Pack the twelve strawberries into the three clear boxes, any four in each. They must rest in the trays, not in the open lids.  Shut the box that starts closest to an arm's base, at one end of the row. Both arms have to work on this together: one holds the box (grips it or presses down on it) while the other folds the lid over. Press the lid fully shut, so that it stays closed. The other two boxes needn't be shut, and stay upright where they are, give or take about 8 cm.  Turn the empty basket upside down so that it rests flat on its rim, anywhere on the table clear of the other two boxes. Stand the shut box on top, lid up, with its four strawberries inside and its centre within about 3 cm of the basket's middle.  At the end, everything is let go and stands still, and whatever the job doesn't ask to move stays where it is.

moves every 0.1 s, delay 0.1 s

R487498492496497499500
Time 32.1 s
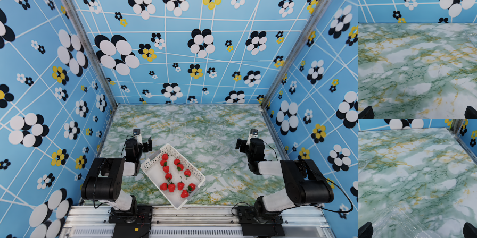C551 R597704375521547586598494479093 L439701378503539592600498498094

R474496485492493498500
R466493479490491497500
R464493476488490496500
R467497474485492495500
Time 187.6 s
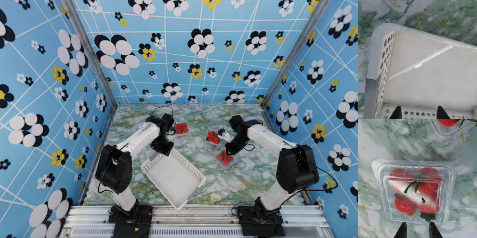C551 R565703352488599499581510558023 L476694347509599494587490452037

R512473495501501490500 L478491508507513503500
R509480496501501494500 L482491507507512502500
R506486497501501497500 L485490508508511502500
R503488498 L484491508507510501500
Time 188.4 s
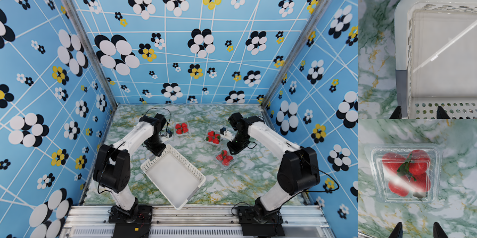C551 R569696351500600499582501557032 L464696349501600494574495433037

R499497500 L489490509508506501500
L491490509507504500500
L494489509508503499500
L497488509508501499500
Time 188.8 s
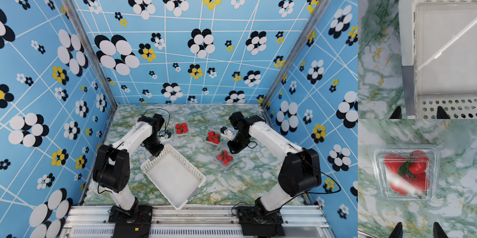C551 R569694351500600500582500557032 L462697349499600493570496429037

L499488508508501499500
L499488508508500499500
L499488508508500499500
L500490507507500499500
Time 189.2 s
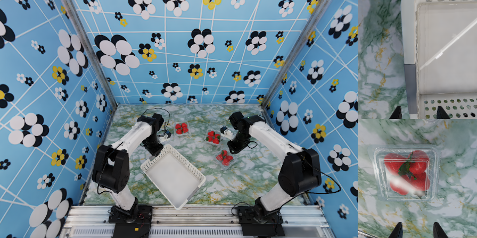C551 R569694351500600500582500557032 L461697349499600494570497428037

L500494506504500499500
L500498504
L500500502
hold
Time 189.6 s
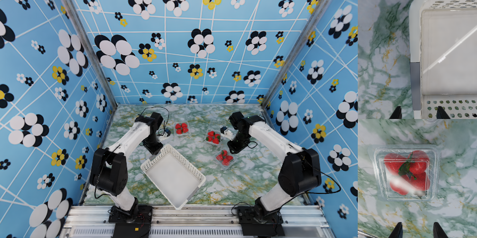C551 R569694351500600500582500557032 L461694350500600500570500428037

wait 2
L497510500500498500500
L494518498
L493521497
L495519497500498500500
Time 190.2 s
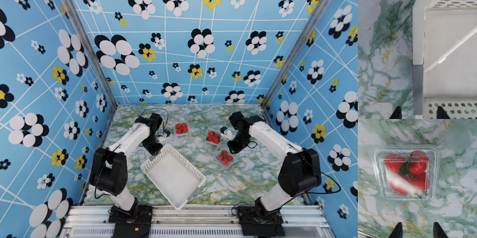C551 R569694351500600500582500557032 L460697350499600499571500429037

L499515501
L500514501
L500511501
L499510501
